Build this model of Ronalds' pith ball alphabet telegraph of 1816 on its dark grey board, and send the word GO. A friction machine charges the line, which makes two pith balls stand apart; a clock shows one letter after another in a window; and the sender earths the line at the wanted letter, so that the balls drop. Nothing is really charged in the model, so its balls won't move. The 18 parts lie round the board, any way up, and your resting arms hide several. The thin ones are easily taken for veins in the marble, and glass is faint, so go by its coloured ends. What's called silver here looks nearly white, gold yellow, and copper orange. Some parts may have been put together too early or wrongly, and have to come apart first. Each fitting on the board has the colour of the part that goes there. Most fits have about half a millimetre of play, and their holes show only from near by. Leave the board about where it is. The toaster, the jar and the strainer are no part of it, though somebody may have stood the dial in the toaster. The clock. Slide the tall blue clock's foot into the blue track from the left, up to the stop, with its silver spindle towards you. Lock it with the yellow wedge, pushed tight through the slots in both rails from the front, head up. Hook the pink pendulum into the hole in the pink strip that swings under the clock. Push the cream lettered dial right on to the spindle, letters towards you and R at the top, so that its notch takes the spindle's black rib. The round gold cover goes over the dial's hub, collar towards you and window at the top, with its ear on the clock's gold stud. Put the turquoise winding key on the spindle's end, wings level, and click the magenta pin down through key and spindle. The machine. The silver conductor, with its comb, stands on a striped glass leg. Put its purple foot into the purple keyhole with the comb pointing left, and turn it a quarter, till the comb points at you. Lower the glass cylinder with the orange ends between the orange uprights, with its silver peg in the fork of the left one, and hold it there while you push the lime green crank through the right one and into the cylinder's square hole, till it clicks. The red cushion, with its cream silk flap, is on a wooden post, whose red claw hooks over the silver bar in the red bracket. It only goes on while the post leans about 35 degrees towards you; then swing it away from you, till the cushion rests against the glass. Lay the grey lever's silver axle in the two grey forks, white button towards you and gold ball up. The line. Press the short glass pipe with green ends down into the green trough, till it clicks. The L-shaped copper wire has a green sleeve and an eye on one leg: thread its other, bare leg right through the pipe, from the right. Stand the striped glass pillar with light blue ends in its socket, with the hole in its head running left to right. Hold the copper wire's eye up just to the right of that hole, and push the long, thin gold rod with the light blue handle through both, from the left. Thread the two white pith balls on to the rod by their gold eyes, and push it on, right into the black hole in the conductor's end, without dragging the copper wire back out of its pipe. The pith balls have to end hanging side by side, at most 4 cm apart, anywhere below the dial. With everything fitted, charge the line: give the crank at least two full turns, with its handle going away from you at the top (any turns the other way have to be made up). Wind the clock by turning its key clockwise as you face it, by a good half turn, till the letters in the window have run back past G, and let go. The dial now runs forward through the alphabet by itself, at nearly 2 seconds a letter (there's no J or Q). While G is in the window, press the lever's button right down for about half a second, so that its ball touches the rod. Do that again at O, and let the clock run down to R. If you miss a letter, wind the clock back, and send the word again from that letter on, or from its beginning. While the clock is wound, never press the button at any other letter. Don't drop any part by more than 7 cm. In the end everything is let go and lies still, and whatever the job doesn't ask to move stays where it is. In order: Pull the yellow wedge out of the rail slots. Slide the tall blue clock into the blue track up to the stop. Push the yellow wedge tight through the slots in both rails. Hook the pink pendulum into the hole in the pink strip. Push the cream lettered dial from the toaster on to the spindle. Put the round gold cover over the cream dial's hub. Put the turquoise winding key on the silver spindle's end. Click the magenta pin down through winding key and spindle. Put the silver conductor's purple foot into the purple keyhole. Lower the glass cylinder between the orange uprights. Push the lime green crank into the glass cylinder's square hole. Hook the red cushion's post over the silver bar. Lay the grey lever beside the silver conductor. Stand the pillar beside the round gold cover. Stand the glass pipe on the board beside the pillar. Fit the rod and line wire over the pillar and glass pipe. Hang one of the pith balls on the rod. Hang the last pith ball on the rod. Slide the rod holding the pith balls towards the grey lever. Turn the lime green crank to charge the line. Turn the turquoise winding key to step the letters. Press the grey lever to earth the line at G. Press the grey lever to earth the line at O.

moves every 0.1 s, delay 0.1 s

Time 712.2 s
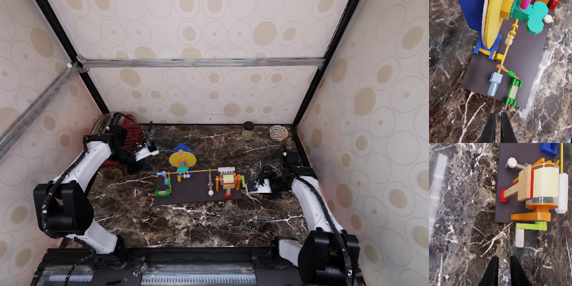C551 R542687336449582526485462591012 L431679357554583515543488411008

R460510502541495504500 L527479505504469464506
R462508510538499505500 L526477506505469464500
R466504519533501505500 L525476507506469465500
R469501522529503505500 L524475508507469466500
R473495526526505505491 L522473509508469466500
